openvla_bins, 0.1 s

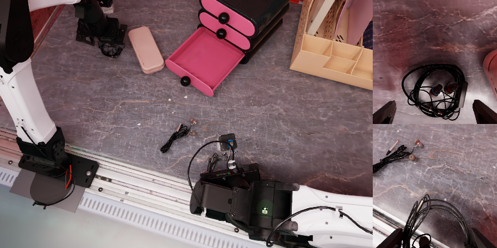R 89 114 644, -10 -23 97, 98 -17 7, 76. L -245 -251 845, 1 24 97, 99 10 -4, 89. Camera 704, 0 -40 -92

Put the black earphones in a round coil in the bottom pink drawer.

128 128 128 128 128 128 159 128 128 131 128 128 128 255
